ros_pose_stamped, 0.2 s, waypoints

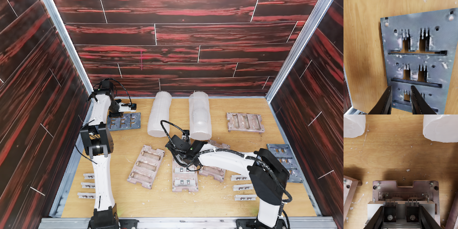R 294 3 79, 49 5 -87, -1 -100 -6, 44. L 557 350 71, 29 -14 -95, -96 -8 -28, 23. Camera -111 57 890, 63 0 -78, 0 -100 -1
right_pose: {position: {x: 0.2937, y: 0.0033, z: 0.0790}, orientation: {x: -0.967, y: 0.010, z: -0.251, w: 0.028}}
right_gripper: {position: 0.0442}
left_pose: {position: {x: 0.5567, y: 0.3503, z: 0.0713}, orientation: {x: -0.717, y: 0.677, z: -0.158, w: 0.050}}
left_gripper: {position: 0.0229}

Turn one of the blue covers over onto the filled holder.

right_pose: {position: {x: 0.2947, y: 0.0039, z: 0.0809}, orientation: {x: -0.966, y: 0.011, z: -0.256, w: 0.031}}
right_gripper: {position: 0.0000}
left_pose: {position: {x: 0.5461, y: 0.3496, z: 0.0495}, orientation: {x: -0.725, y: 0.675, z: -0.135, w: 0.019}}
left_gripper: {position: 0.0225}
